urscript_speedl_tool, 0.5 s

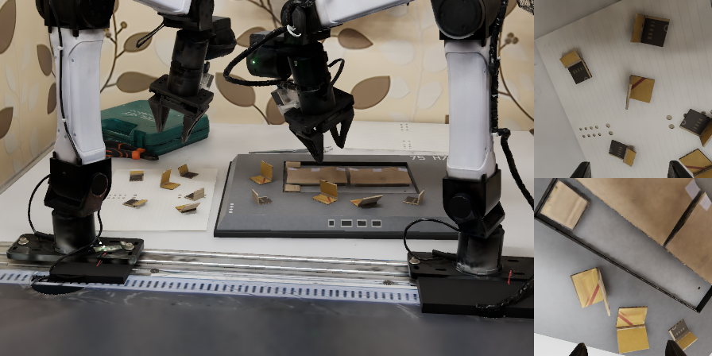R 103 403 1164, 24 93 29, 77 -36 52, 44. L -174 412 1288, -25 95 19, 91 29 -29, 46. Camera 534, 0 37 93, 100 0 0

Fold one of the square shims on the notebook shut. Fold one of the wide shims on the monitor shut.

speedl(in_tool([0.001, -0.023, 0.044, -0.01, -0.05, -0.22]), a=5) # right
rq_move(135) # right
speedl(in_tool([0.010, 0.004, 0.059, 0.07, -0.09, 0.10]), a=5) # left
rq_move(133) # left
